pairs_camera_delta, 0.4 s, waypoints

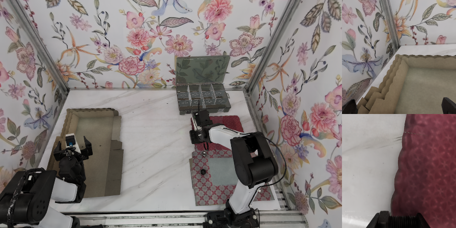R 132 117 997, -11 20 97, 97 -17 15, 40. L -430 121 855, -41 -68 61, 90 -18 41, 95. Camera 900, 2 -61 -79

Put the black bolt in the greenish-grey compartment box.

R: position x=+3 y=-35 z=-58 rotation rx=+1.8 ry=-0.3 rz=+0.9 grip=-5
